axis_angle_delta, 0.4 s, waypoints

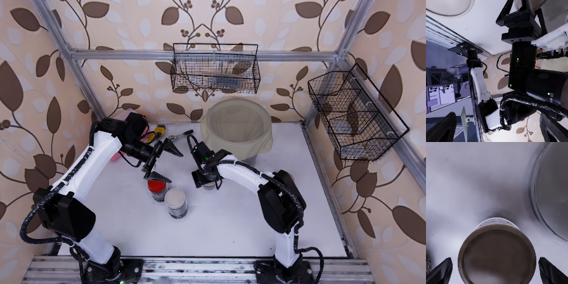R 337 -30 85, 32 12 -94, 38 -92 1, 93. L 260 83 285, -18 -83 -52, 93 -32 19, 92. Camera -131 -54 895, 64 1 -77, 1 -100 0

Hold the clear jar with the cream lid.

right position: 0.5 0.1 -0.8; rotation: -0.22 0.42 -0.88 0.7; gripper: 9.2
left position: 0.0 0.0 0.1; rotation: -0.94 -0.26 0.24 0.4; gripper: 9.3
